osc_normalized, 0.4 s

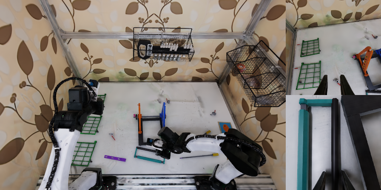R 163 -18 17, 7 47 -88, 98 -21 -4, 25. L 301 275 321, 76 -14 -64, -18 -98 0, 20. Camera -130 63 898, 63 0 -77, 0 -100 0

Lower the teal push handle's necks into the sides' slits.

[-0.003, 0.000, 0.000, 0.000, 0.000, 0.000, 0.49, 0.000, 0.000, 0.000, 0.000, 0.004, 0.000, 0.56]
